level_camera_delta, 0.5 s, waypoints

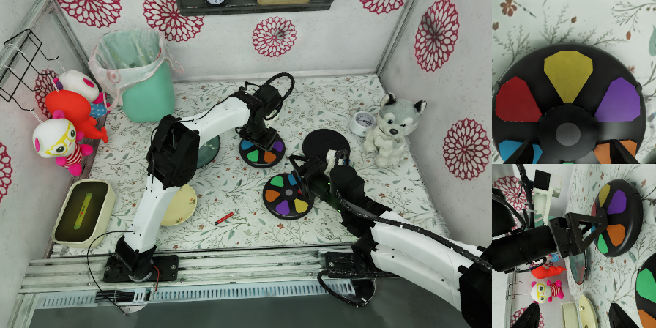R 121 687 438, -58 27 77, 22 96 -16, 55. L 34 774 589, 17 96 23, 83 -1 -56, 63. Camera 832, -2 84 55, 100 2 0

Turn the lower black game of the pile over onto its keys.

R500500500500500500500 L498517501498501502501
